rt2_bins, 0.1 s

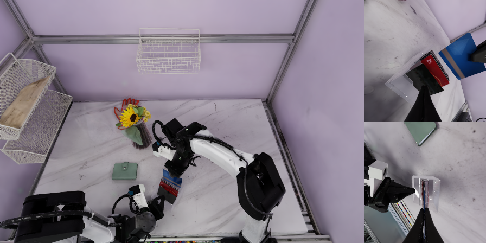R 237 -32 133, -13 33 -93, 80 -53 -29, 0. L 173 13 47, 78 -46 -43, 3 -66 75, 0. Camera -115 -65 882, 63 -1 -78, -2 -100 0

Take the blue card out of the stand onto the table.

0 128 128 128 128 128 128 255 128 128 128 128 128 128 255
